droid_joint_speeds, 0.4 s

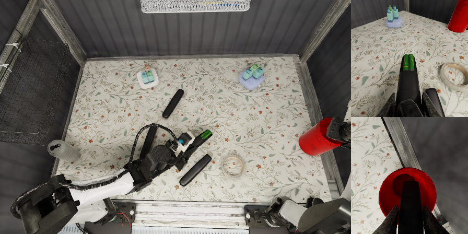R joints -38 76 68 -52 0 -15, 262 -504 192, 38 -30 -87, -41 -90 13, 32. L joints -55 80 27 29 -5 -2, 232 -9 121, 58 -70 -41, -77 -63 0, 33. Camera -1 -3 868, 42 7 -90, 2 -100 -6

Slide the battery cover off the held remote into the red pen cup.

[0.00, -0.01, -0.07, 0.06, 0.00, 0.00, 1.00, 0.00, 0.00, 0.00, 0.00, 0.00, 0.00, 1.00]
